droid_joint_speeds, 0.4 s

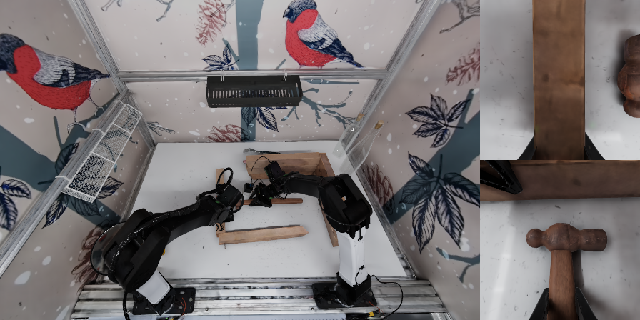R joints 26 122 76 -23 -39 -57, 354 -12 14, -3 70 -72, 100 2 -2, 24. L joints -39 97 55 -31 -18 -40, 292 125 33, 39 7 -92, 5 -100 -6, 34. Camera -51 48 798, 64 -1 -77, -3 -100 -1

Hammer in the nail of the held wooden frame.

[-0.04, -0.19, 0.15, -0.38, -0.02, -0.05, 1.00, 0.00, 0.00, 0.00, 0.00, 0.00, 0.00, 1.00]
